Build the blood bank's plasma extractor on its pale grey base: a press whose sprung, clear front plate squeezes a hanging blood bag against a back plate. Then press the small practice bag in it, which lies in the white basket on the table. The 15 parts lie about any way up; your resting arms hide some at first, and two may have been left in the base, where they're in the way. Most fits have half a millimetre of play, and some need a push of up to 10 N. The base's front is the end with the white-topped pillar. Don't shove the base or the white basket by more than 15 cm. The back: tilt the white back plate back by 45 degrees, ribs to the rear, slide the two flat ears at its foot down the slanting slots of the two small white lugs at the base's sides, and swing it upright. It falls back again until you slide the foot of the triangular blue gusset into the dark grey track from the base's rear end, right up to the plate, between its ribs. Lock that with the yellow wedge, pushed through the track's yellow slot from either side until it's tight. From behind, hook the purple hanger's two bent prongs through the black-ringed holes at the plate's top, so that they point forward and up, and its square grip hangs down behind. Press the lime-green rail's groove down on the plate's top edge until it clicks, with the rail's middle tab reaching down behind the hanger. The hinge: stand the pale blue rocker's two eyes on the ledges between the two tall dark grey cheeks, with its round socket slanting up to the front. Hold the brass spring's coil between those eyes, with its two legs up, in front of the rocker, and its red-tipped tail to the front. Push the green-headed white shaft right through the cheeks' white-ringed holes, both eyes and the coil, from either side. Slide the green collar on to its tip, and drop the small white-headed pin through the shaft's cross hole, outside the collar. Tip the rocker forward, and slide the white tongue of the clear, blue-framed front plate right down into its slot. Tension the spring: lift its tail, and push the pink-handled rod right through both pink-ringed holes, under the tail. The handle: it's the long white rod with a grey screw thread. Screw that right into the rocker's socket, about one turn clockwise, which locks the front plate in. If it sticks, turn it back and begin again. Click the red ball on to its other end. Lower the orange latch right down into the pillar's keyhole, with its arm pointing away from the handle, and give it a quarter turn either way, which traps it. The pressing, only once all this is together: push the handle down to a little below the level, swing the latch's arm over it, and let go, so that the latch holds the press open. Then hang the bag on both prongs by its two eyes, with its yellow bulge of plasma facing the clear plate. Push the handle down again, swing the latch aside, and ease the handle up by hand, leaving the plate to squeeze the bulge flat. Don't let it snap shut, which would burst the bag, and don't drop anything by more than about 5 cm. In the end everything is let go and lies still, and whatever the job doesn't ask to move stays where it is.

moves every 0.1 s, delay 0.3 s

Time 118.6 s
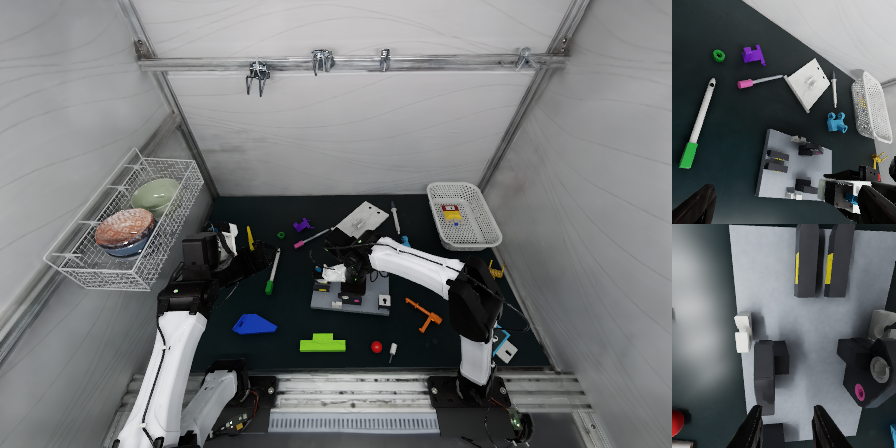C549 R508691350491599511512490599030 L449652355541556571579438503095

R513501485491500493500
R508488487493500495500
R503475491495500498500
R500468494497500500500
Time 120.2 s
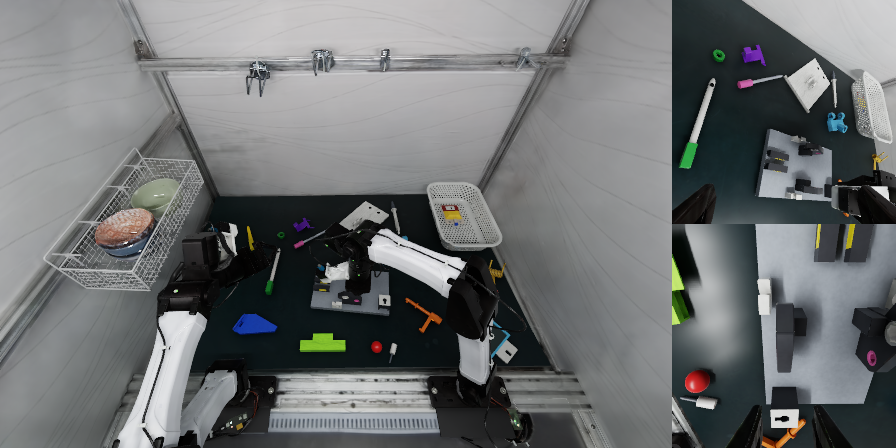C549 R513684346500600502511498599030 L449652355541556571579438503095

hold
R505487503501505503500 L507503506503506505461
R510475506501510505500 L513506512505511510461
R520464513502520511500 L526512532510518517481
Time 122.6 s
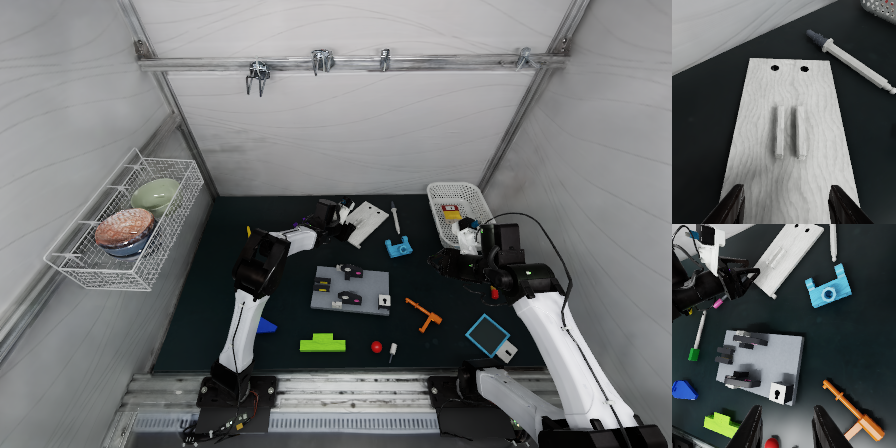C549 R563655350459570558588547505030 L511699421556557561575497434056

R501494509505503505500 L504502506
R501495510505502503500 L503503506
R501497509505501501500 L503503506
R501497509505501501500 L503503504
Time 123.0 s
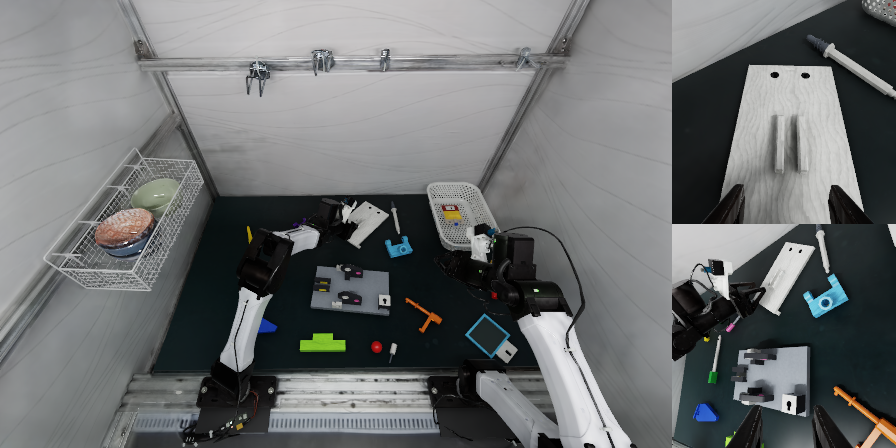C549 R566653349459561568580559495030 L513700423556555562575498434056

R501498509504501501500 L502503502
R501497507504501500500
R501497506503501500500
R501498504
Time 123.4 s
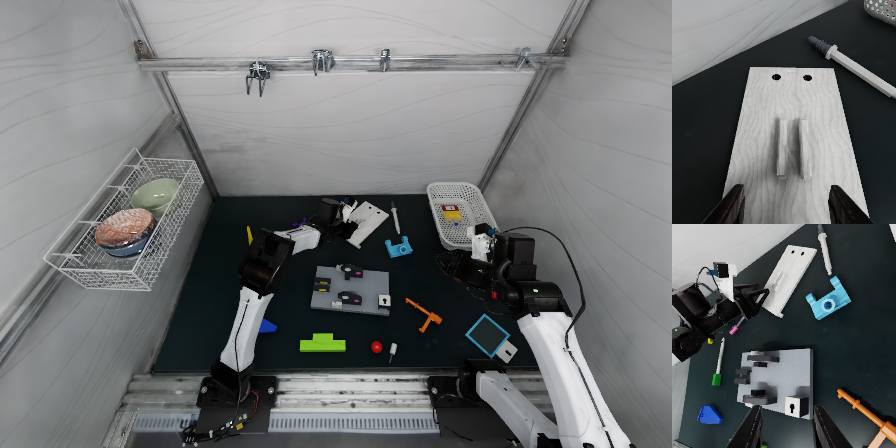C549 R566653350459560569579561495030 L513701424556555562575499434056

hold
hold
hold
R501502500
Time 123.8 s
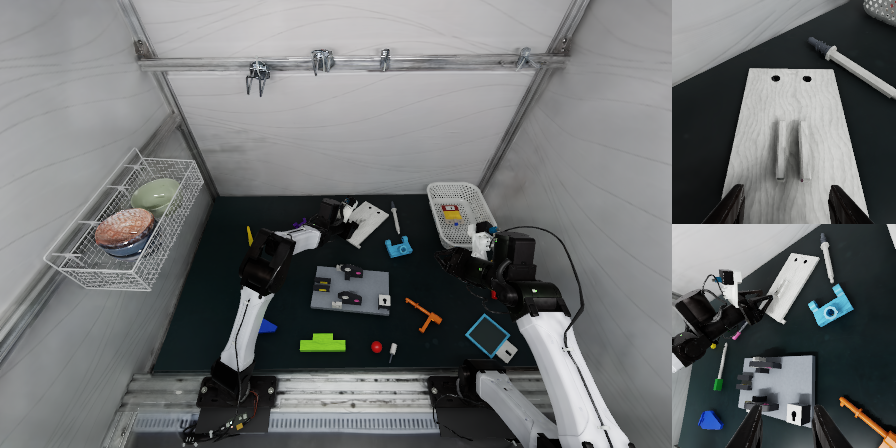C549 R566652352459557571579561496030 L514700425556554563575500434056

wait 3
L509506506501501500500
L517510512
L520512513
L517513511
L511512509
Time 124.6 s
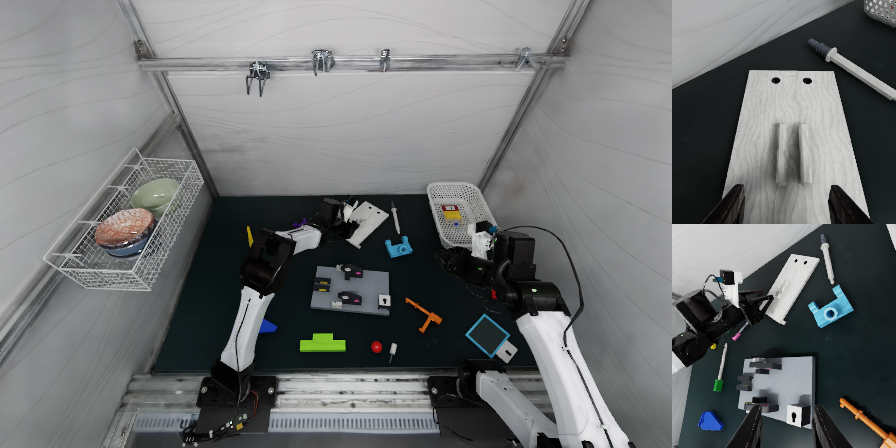C549 R566652352459557571579561496030 L515701426556553563575500433056

L507510509
L503510506
L502510504
L502510503
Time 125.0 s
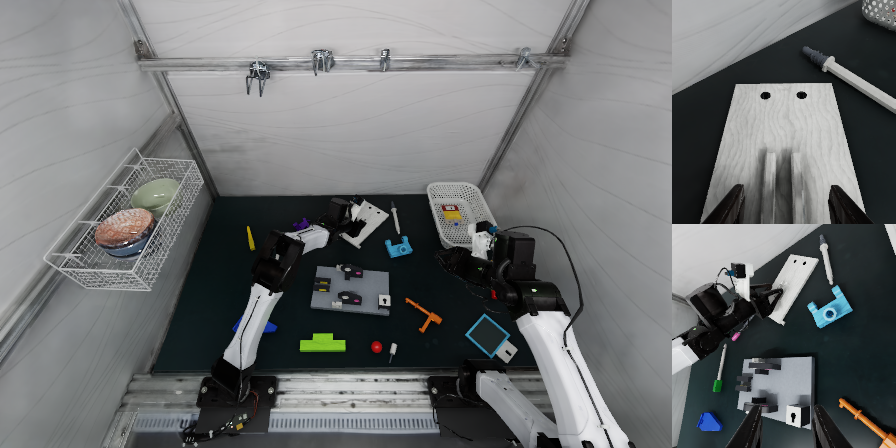C549 R567652352459557571579561496030 L522704430558552563573501432056

L503510503
L504510503
L504511502
L502509501
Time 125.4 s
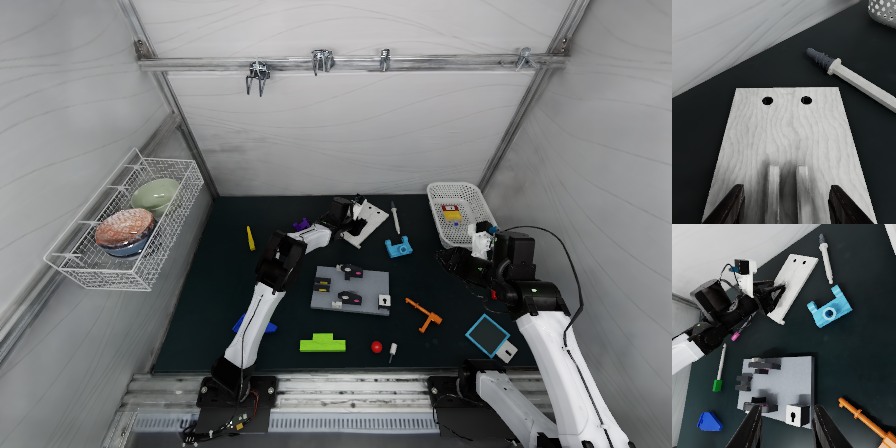C549 R567652352459558571579561496030 L523705433557552564574502432056

L500508499
L499506498
L499505498
L499504498
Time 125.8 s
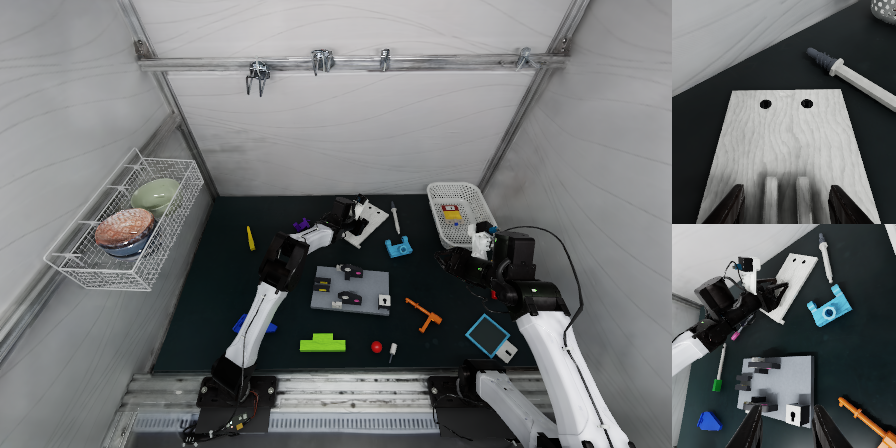C549 R567652352459558571579561496030 L525707434557552564574502432056

L499504498
L499503499
L500502499
hold
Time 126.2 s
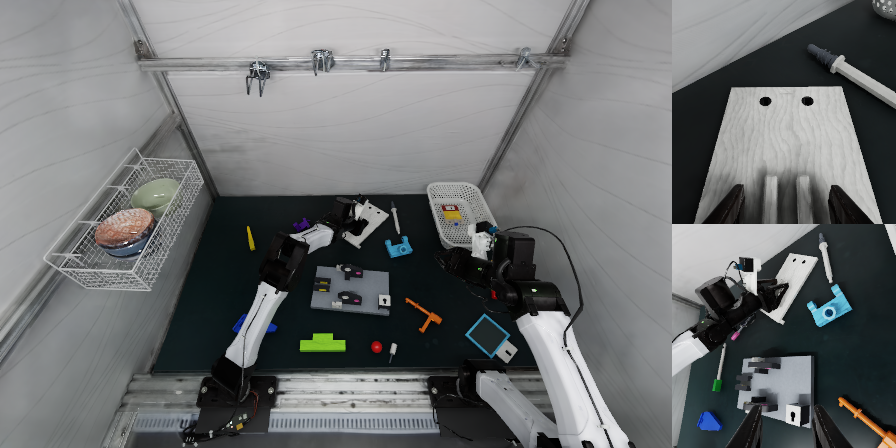C549 R567652352459558571579561496030 L525708434557553563574502432056

hold
hold
hold
L500500500501501500460
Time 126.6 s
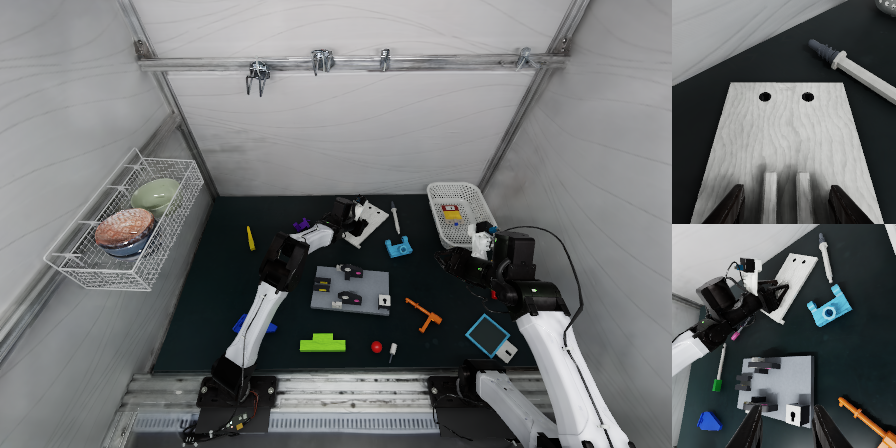C549 R567652352459558571579561496030 L525708434556554563574500433056

L500500500501501500460
L500500500501501500464
L500500500501501500471
L500500500501501499471
L500500500501501499471
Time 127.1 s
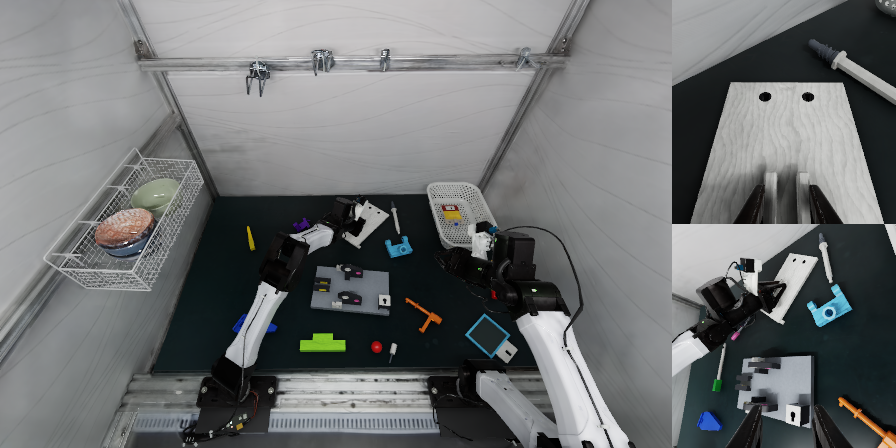C549 R567652352459558571579561496030 L525708434556554563574500433030

hold
hold
hold
hold
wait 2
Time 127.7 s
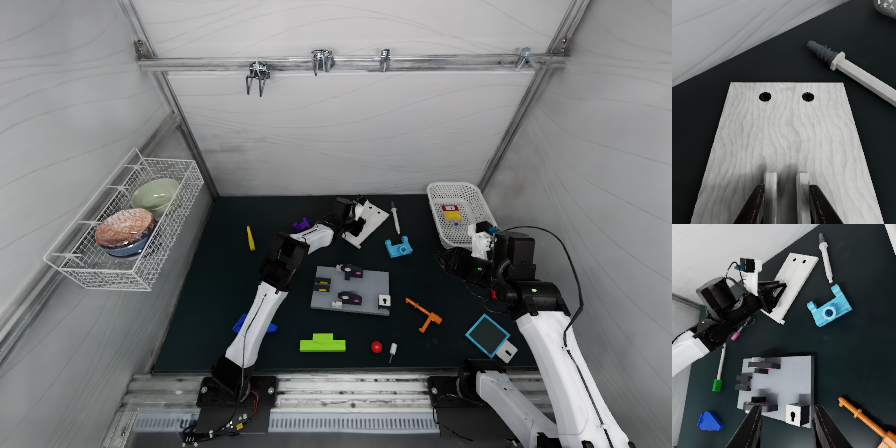C549 R567652352459558571579561496030 L525708434557553563574500433030

L499502499
L499502499
R499492512505502499500 L499491499
R499485524509505498500 L499480499
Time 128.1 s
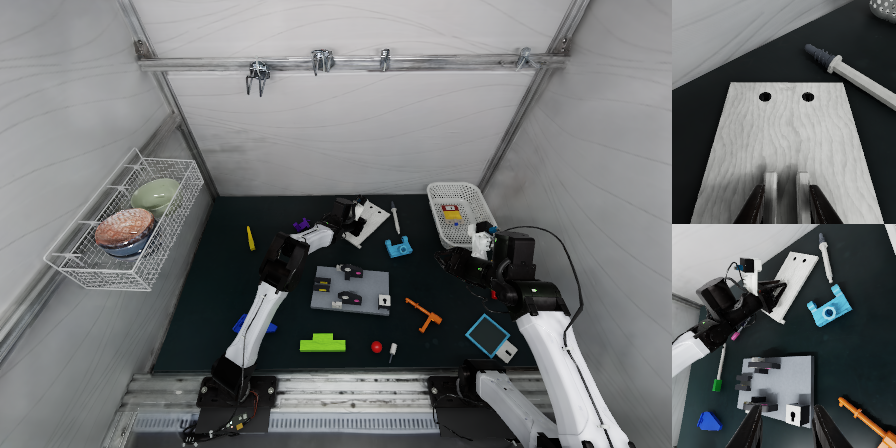C549 R567652352459558571579561496030 L525708434558552563573500432030

R496470540517511500500 L505455498500501498490
R493455551524515501500 L510430496502502495490
R491441556529518506500 L518406493505504488490
R492430556532521510500 L526382491509505482490
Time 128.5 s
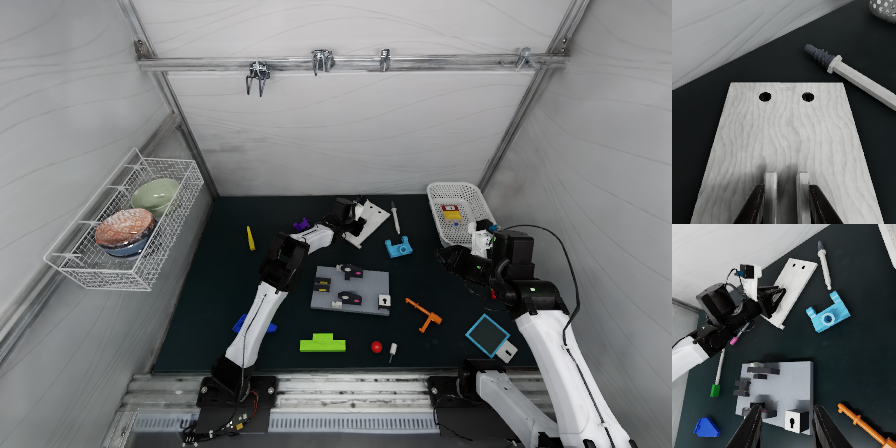C549 R566651355462556573580560496030 L525708434558552562573500432030

R491420551535522515500 L534365488514507476490
R490415546535521519500 L536358485516509473490
R491423539531519521500 L534359480517510471490
R493431534527516521500 L530363477517511471490
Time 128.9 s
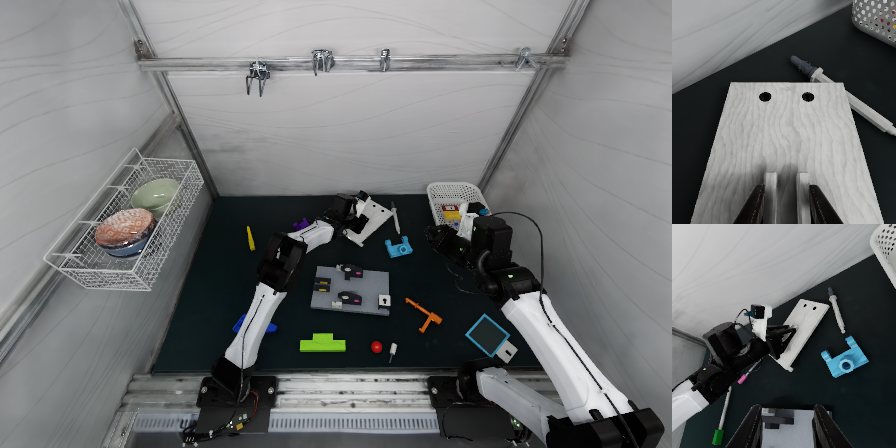C549 R562645368469544584579561497030 L527702431561554559572496430030

R497446526521512517500 L525367471516512472490
R499458521516508513500 L522370466516513472490
R501469512511505509500 L518373460516514473490
R500476505508503506500 L515374456516514473490
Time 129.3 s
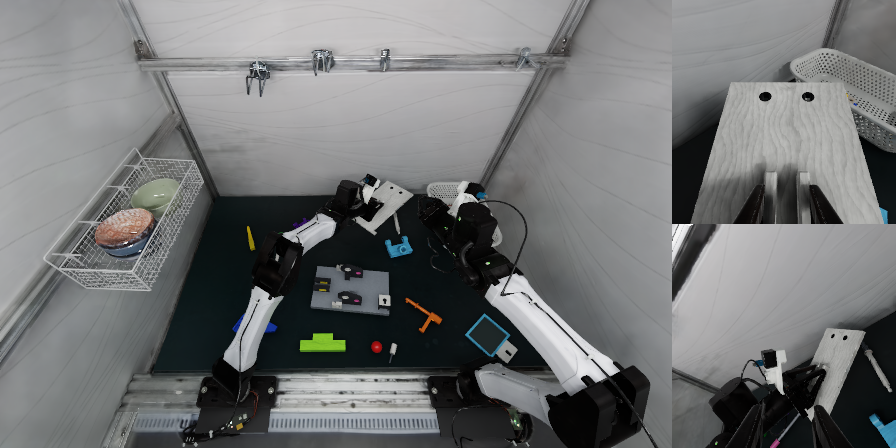C549 R557627383481515597570572503030 L539672425577532556562486423030

R500481501506502504500 L509383456515513476490
R499483500505501503500 L505390458515512478490
R498485499505501503500 L500404464514509482490
R498486499505500503500 L497416470512507485490
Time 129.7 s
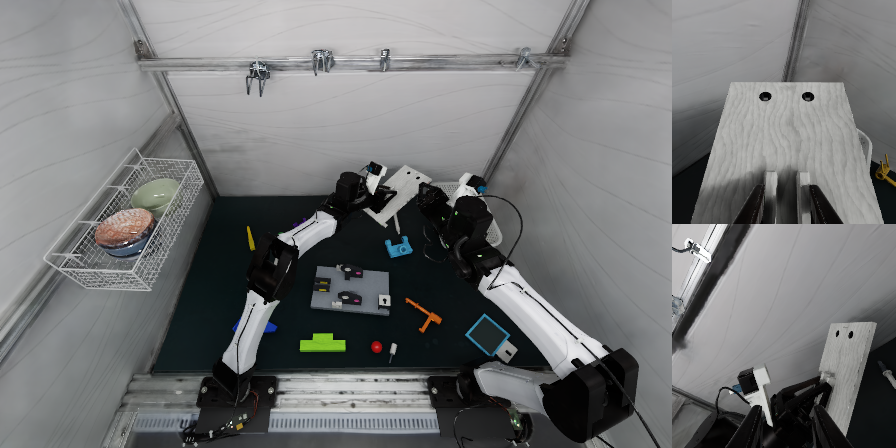C549 R557622387485507599566575505030 L545653417587514548550480416030

R498489500504500502500 L494432477510504488490
R499492500 L493442482509502490490
R499496500 L493447486508501492490
L492448487508500493490
